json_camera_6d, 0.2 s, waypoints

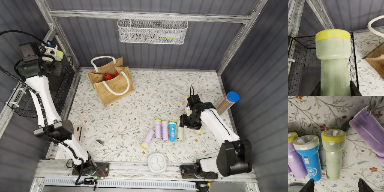R 250 181 915, -14 51 85, 98 17 6, 59. L -458 -159 793, -16 -26 95, 96 18 21, 36. Camera 968, 0 -53 -85
{"right": {"position": [0.250, 0.181, 0.915], "rotation": [0.109, -0.845, 0.523, 0.984, 0.166, 0.063], "gripper": 0.059}, "left": {"position": [-0.458, -0.159, 0.793], "rotation": [0.224, -0.949, -0.223, 0.961, 0.177, 0.212], "gripper": 0.036}}

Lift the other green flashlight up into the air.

{"right": {"position": [0.251, 0.184, 0.914], "rotation": [0.112, -0.839, 0.532, 0.984, 0.168, 0.058], "gripper": 0.058}, "left": {"position": [-0.474, -0.167, 0.799], "rotation": [0.244, -0.942, -0.233, 0.953, 0.187, 0.239], "gripper": 0.001}}
